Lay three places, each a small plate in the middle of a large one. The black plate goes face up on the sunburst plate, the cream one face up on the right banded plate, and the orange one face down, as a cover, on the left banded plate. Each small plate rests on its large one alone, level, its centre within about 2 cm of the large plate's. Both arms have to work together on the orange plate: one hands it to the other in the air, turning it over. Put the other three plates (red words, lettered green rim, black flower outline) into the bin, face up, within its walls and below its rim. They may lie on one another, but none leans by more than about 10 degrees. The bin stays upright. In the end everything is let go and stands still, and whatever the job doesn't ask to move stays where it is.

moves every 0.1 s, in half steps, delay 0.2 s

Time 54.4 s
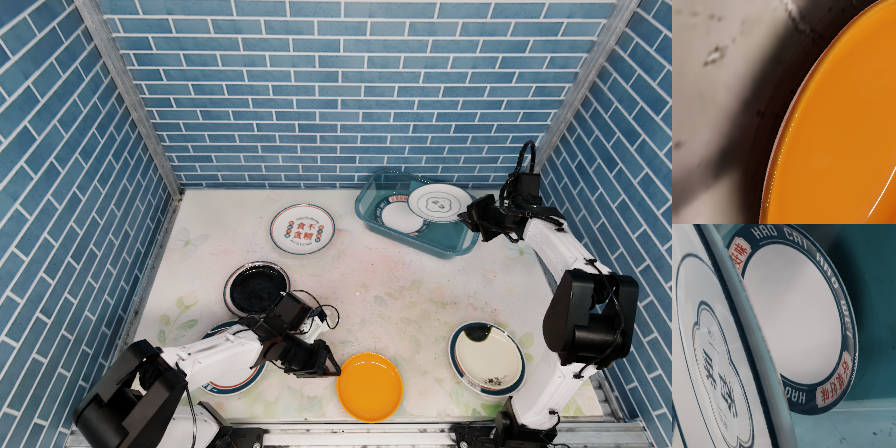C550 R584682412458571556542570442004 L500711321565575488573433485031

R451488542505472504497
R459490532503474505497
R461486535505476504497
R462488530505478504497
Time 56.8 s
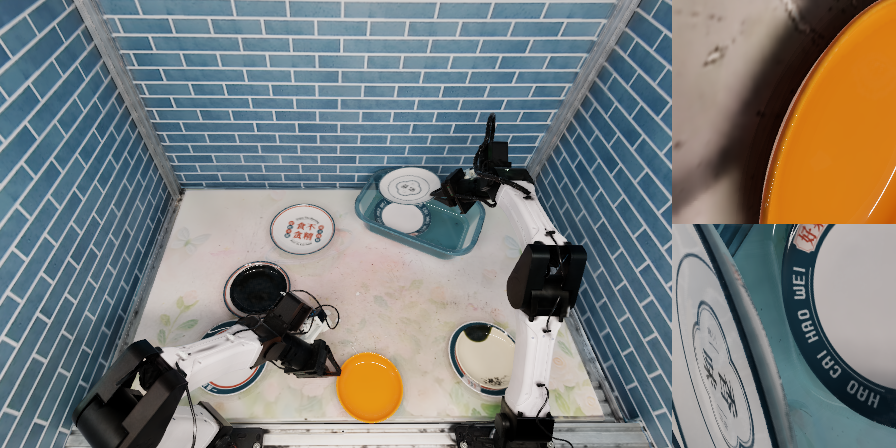C550 R570680428444570544554571456004 L500711321565575488573433485031

hold
R499524503
R497548502
R497580502
R497598495
R497574499
R496562505
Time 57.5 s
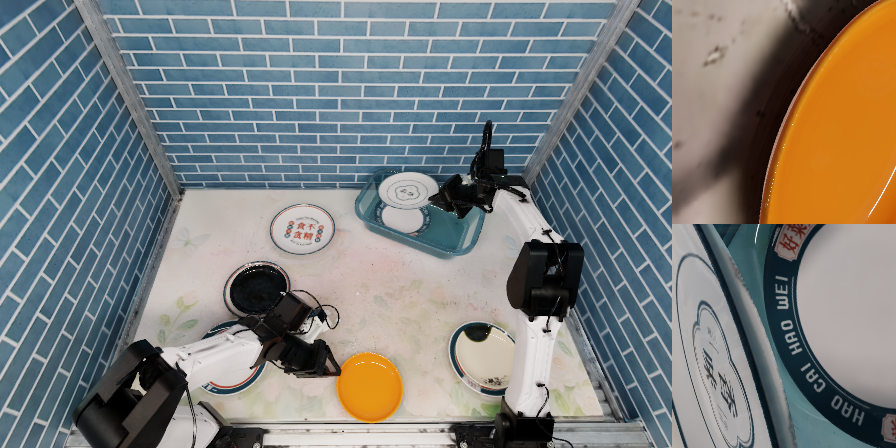C550 R570690428444571543555571455004 L500711321565575488573433485031

R497552507
R497554502
R496556498
R497552495
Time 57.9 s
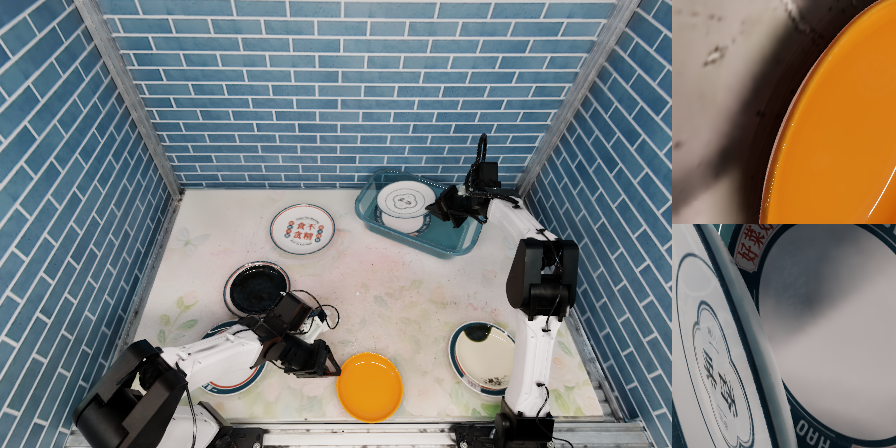C550 R570697429444570545555572457004 L500711321565575488573433485031

R497546495
R497540492
R497538492
R496538491
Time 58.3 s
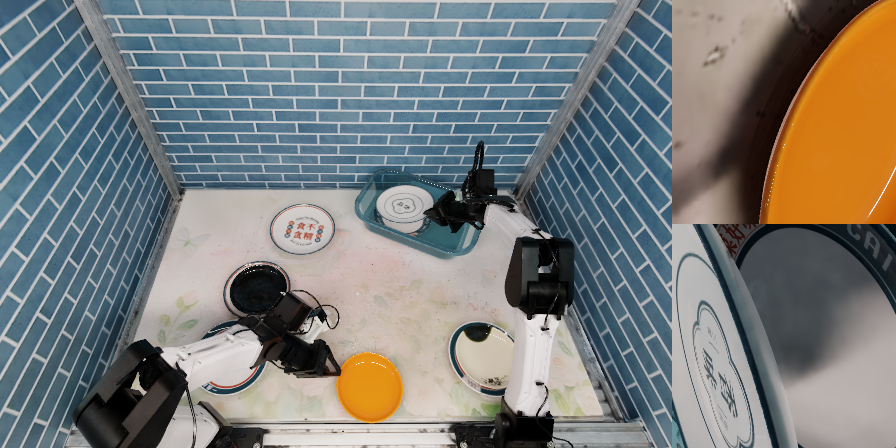C550 R569702430444569546555572457004 L500711321565575488573433485031

R496540491
R498540489
R497536488
R497530488
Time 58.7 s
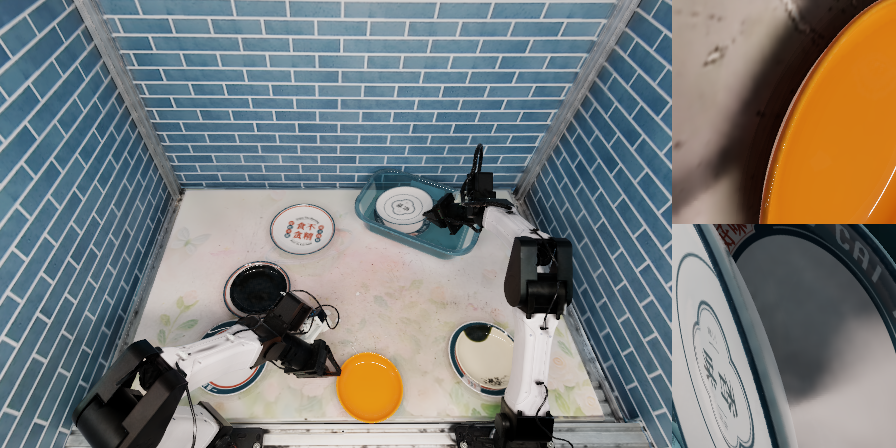C550 R569704430444569546555572458004 L500711321565575488573433485031

R497524488
R497522488
R497522488
R498524487
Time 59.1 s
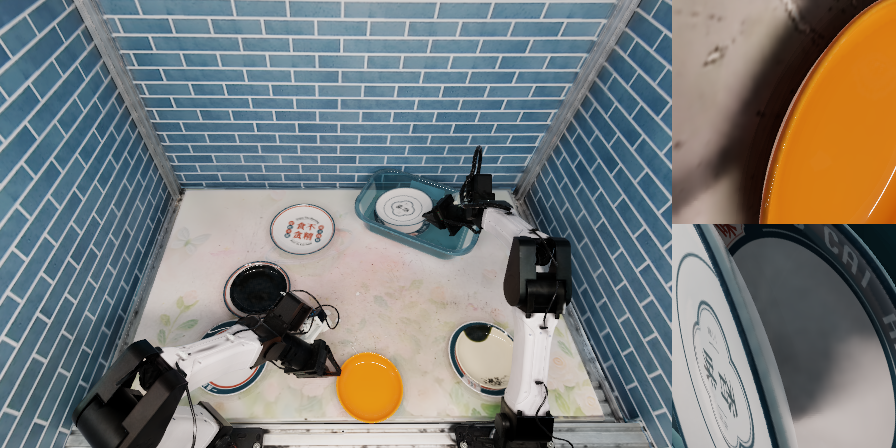C550 R569705430444569546555572458004 L500711321565575488573433485031

R497520488
R497514492
R499504498
hold
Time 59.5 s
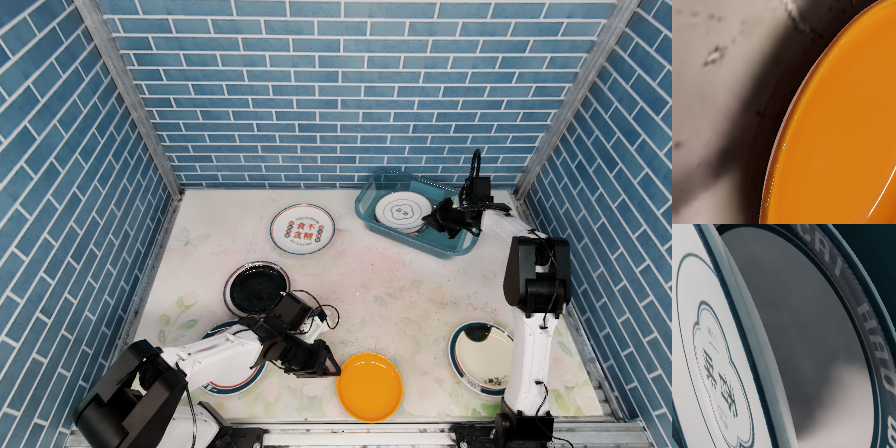C550 R569708429444570544555571456004 L500711321565575488573433485031

hold
hold
hold
hold
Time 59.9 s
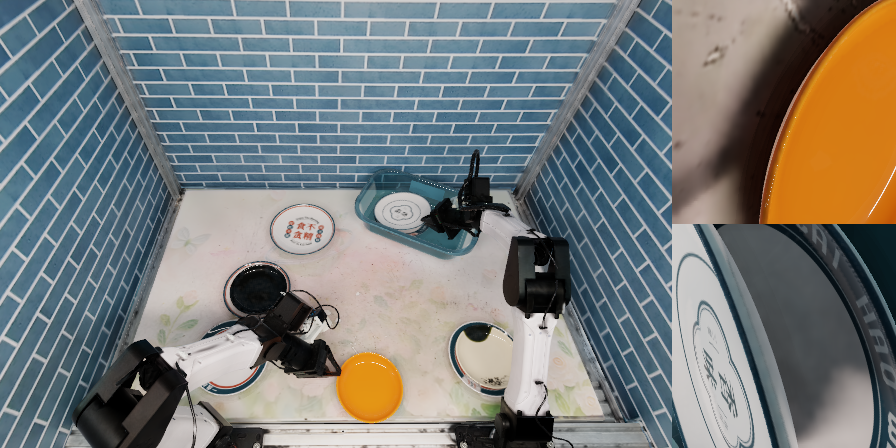C550 R569708429444570544554571456004 L500711321565575488573433485031

hold
R503500501500500500514
R502500499500500500513
R502500499500500500510
hold
R503502498
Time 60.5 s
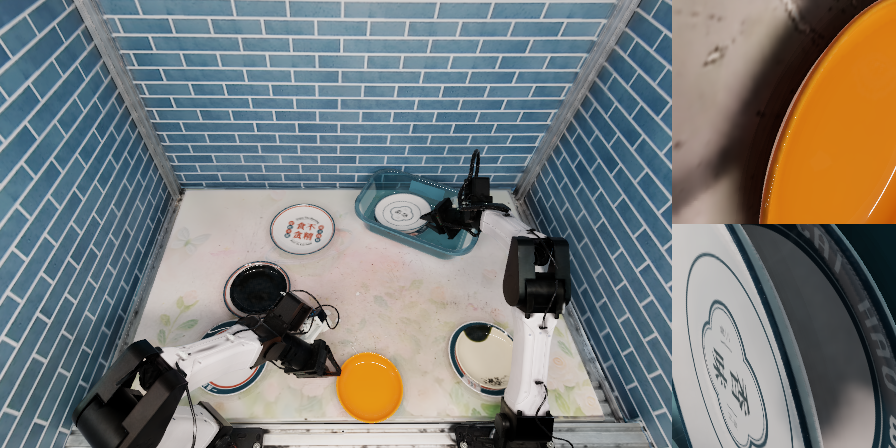C550 R569708429444570545554572456016 L500711321565575488573433485031

hold
R504516495
R506530491
R512524485
R516510484
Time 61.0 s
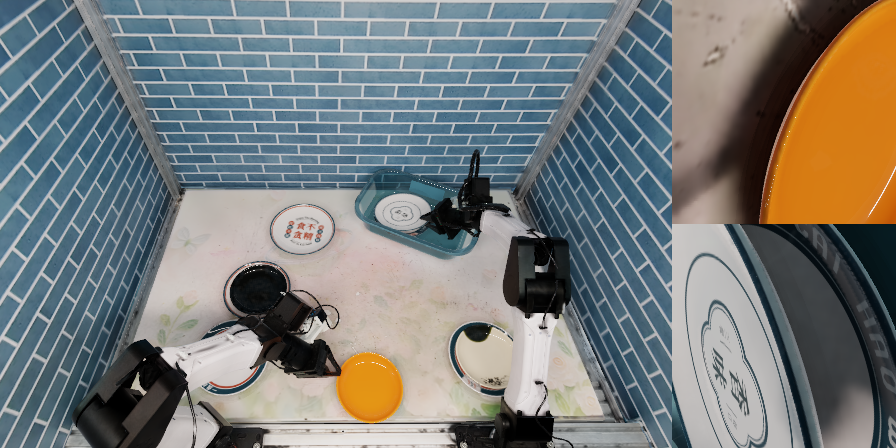C550 R569709428444570544554571456016 L500711321565575488573433485031

R522484486
R524462486506498501500
R503428483507500500500
R482396483507500500500
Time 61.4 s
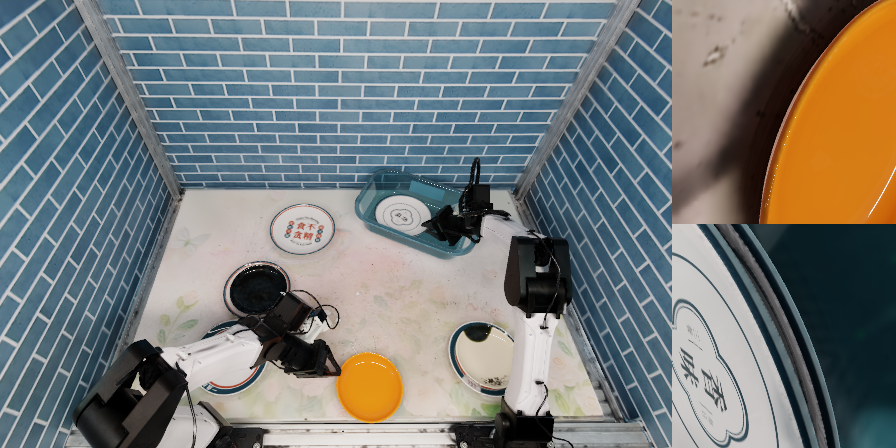C550 R571714426444571543554570453016 L500711321565575488573433485031

R455360479507500500500
R438346476506504501500
R414358471503506501500
R400376465503510501500
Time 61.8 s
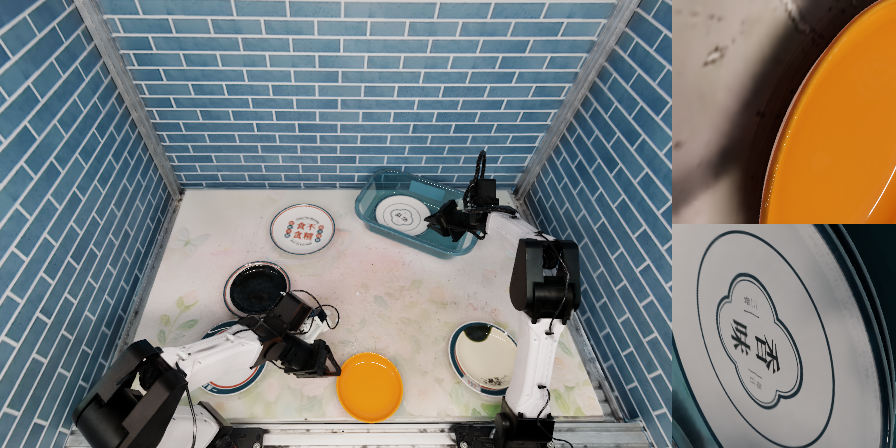C550 R567700424443569545553572456016 L500711321565575488573433485031

R405416465500514500506
R414448468497516499506
R428474471497518499500
R459488482499518498500
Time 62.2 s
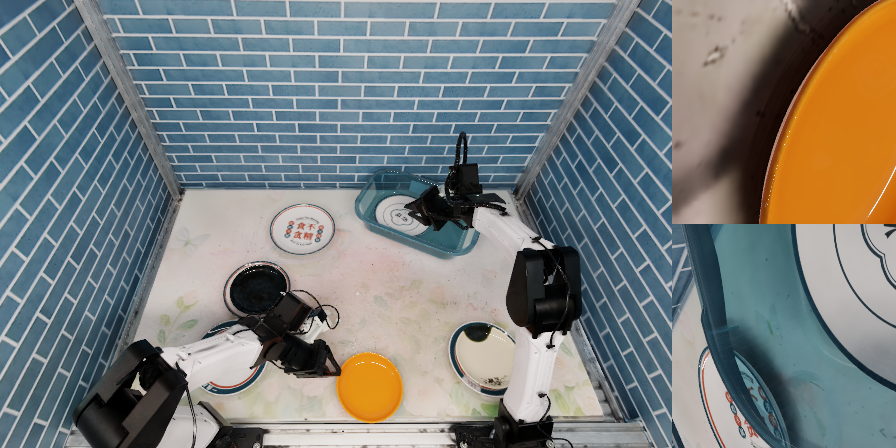C550 R548686419442567547552574458022 L500711321565575488573433485031

R458484484502518499500
R451470487506518498500
R435460485510516501500
R445458486510514501500
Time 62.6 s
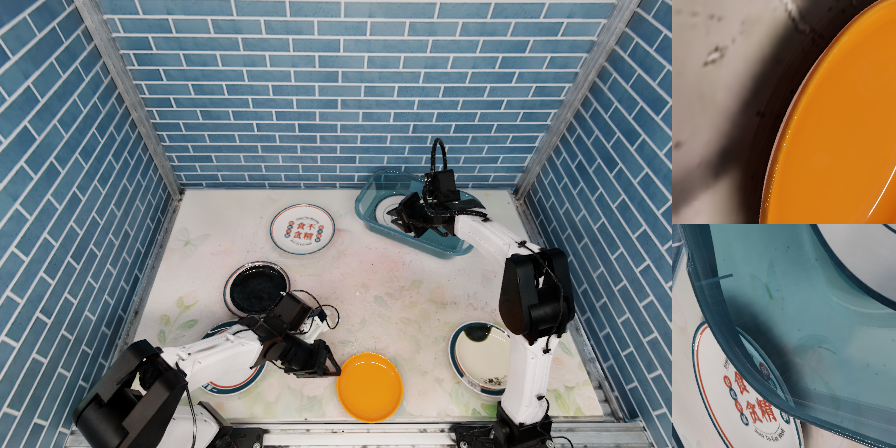C550 R539689415446570546550571452022 L500711321565575488573433485031

R445460486510514501506
R446464488508516502506
R438466486508518502500
R453468490508516502500
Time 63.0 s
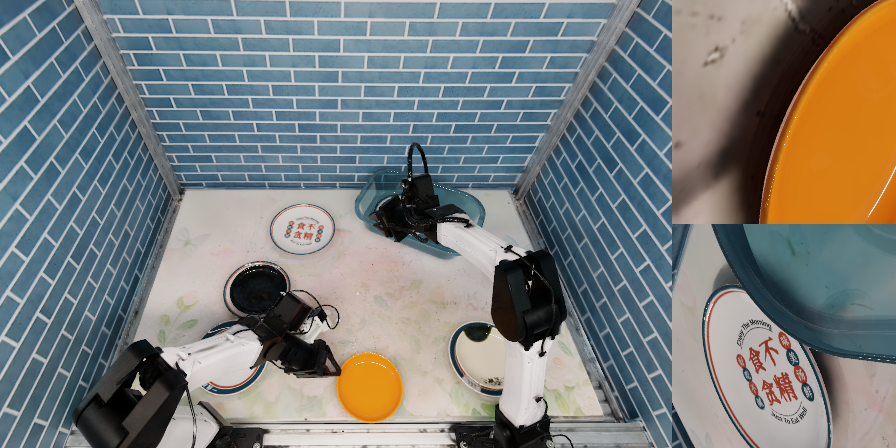C550 R527688411446569548549572452027 L500711321565575488573433485031

R447472489508514502500
R447480492508516502500
R437484492508518502500
R450488497507516500500
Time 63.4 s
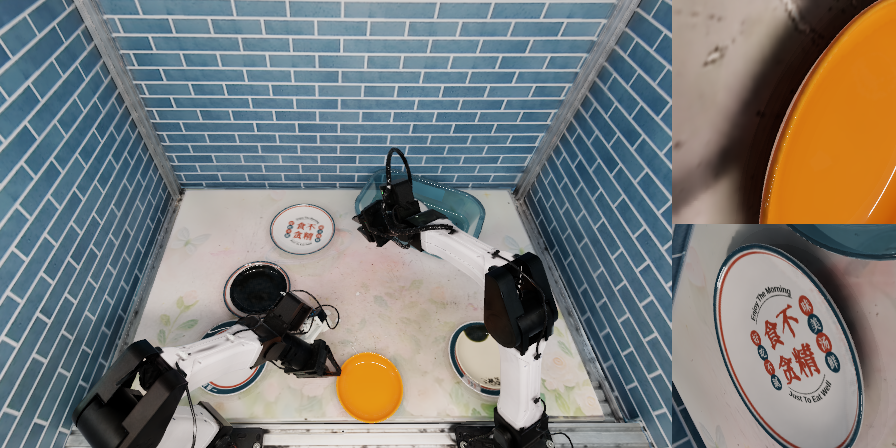C550 R516687407447568551547573451027 L500711321565575488573433485031

R451510499507514500500
R457532507507516500500
R453548509507516500500
R468542509504514499500
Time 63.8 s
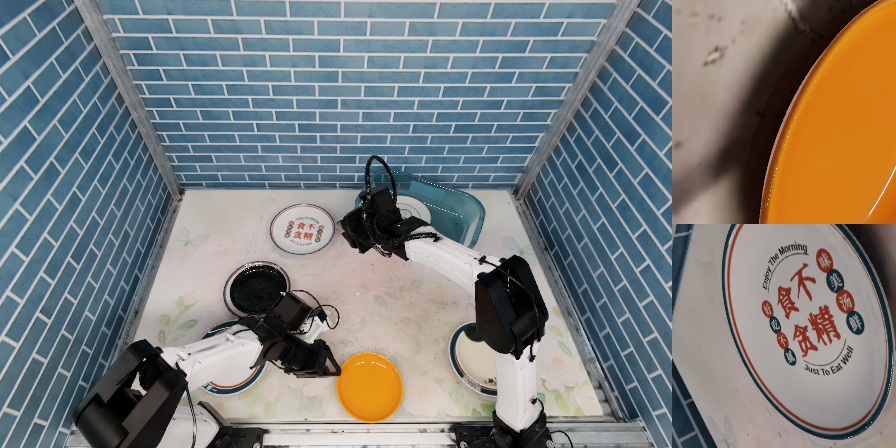C550 R504689404448566554544575451027 L500711321565575488573433485031

R468552502503512498505
R475554502504512499505
R476558504504512499500
R479562502503512498500
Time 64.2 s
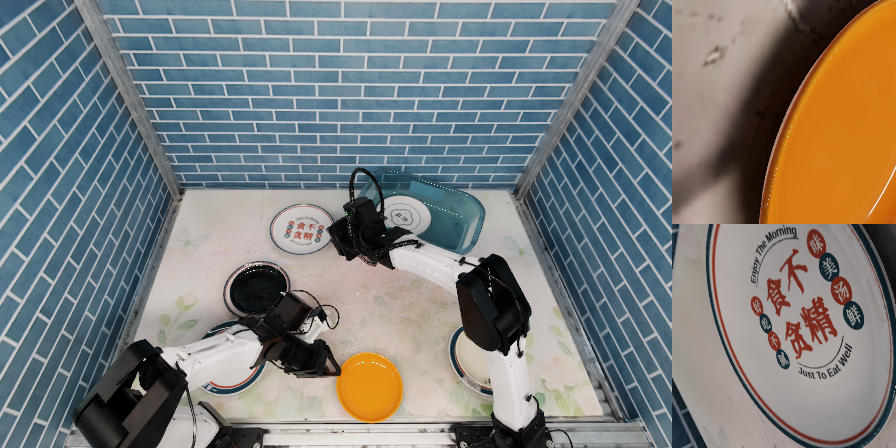C550 R499695403448565555543576451031 L500711321565575488573433485031

R485548503503510498500
R494536509503510498500
R500528514503508498500
R503528515503508498500
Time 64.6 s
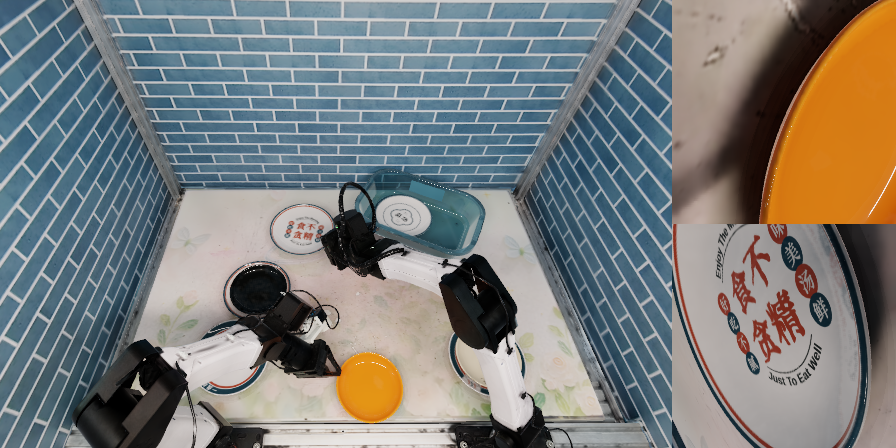C550 R495704402449566556542575450031 L500711321565575488573433485031

R503528512503508498500
R503524512503508498500
R505524511502506496500
R504528509502506496500
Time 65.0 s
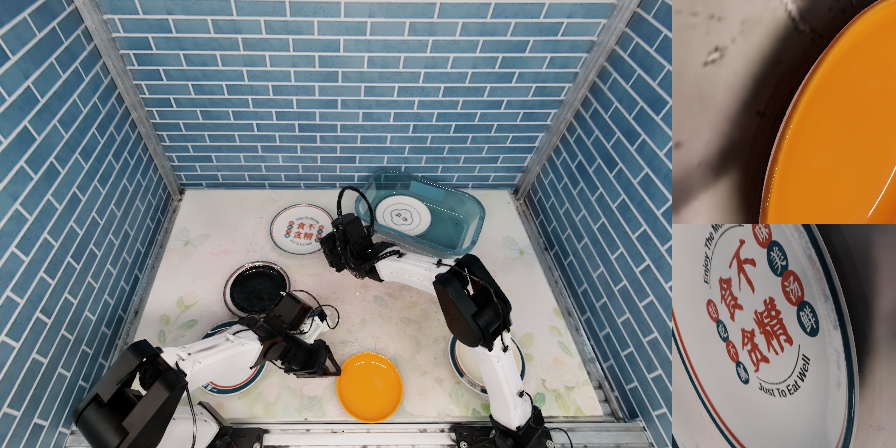C550 R494707403449565557541576450031 L500711321565575488573433485031

R506528508502506496500
R506522508502506496500
R507516507502506496500
R509512506502506496500
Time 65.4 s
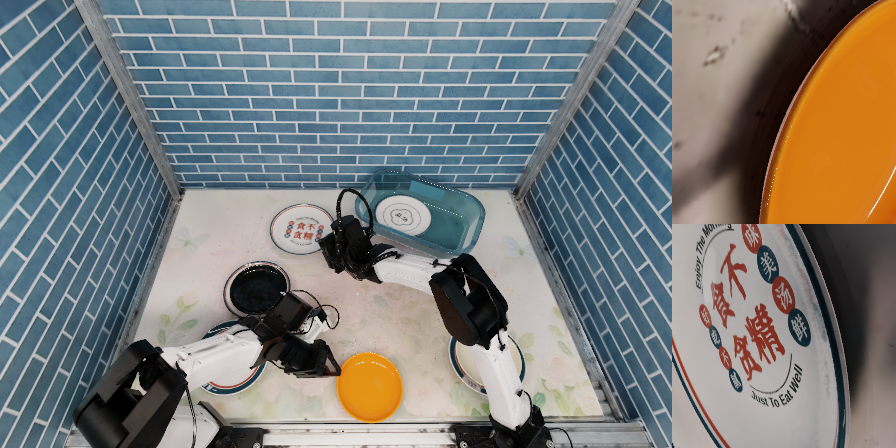C550 R493709403449565557541576450031 L500711321565575488573433485031

R509512506501506494500
R509514506501506494500
R511514505501506494500
R508514504501506494500
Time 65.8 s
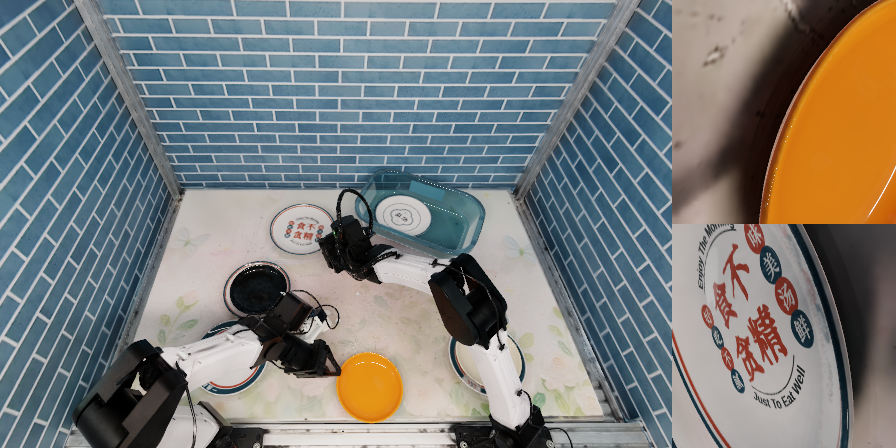C550 R493709404449564557541576450031 L500711321565575488573433485031

R506510501
R503504501
hold
hold
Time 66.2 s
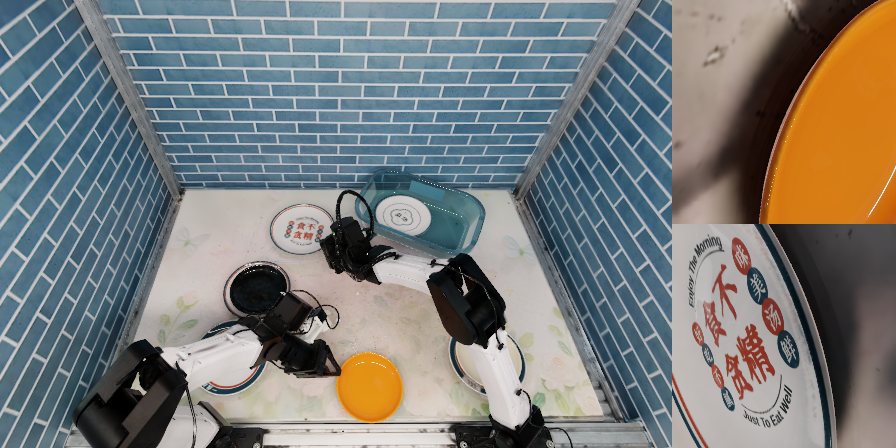C550 R495710405452565559541576449031 L500711321565575488573433485031

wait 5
R497514502
R493528504
R493528504
R488522511
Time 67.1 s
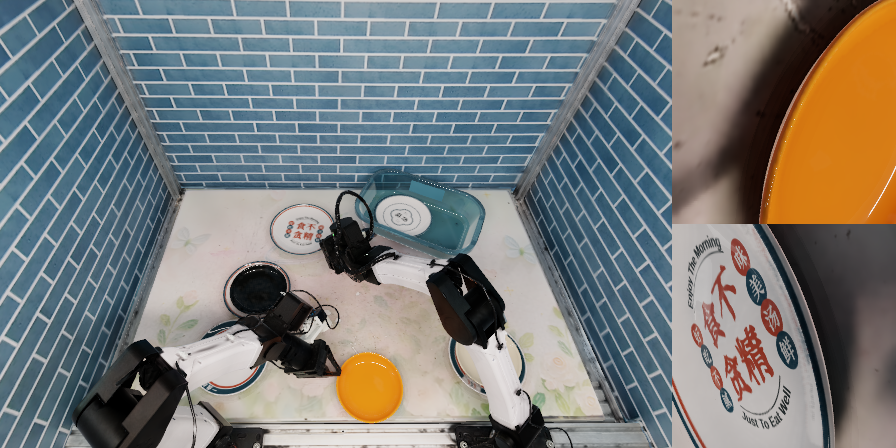C550 R494712404453565559541576449031 L500711321565575488573433485032

R485508517
R483494521505498504500
R479484523506498506494
R481480525506498506494
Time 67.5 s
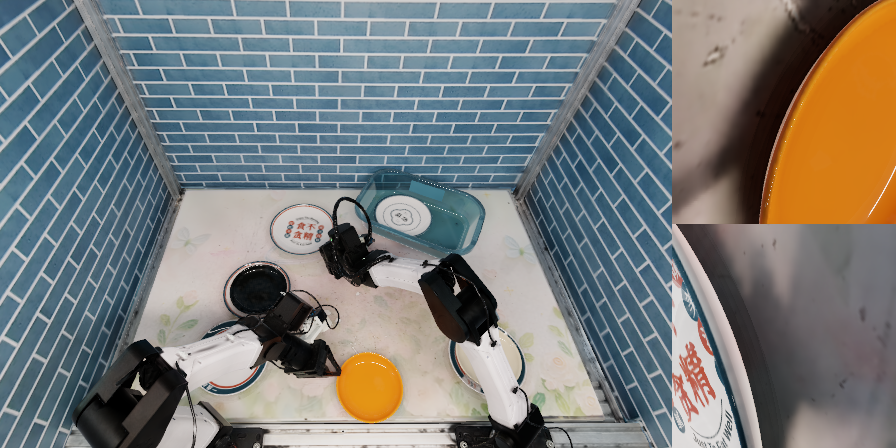C550 R494718405454568557543574447031 L500711321565575488573433485032

R481484525505498504500
R481486525
R482488524
R486490519
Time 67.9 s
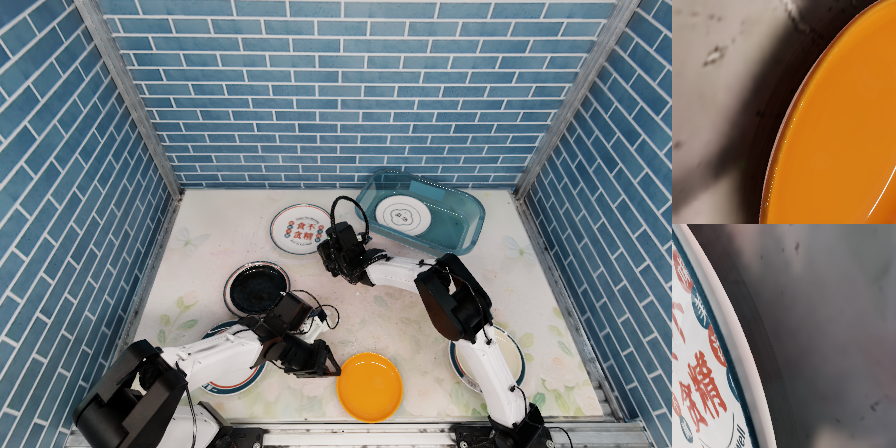C550 R492718407453566559542575449026 L500711321565575488573433485032

R492490513
R496492508
R496490505
R496488508
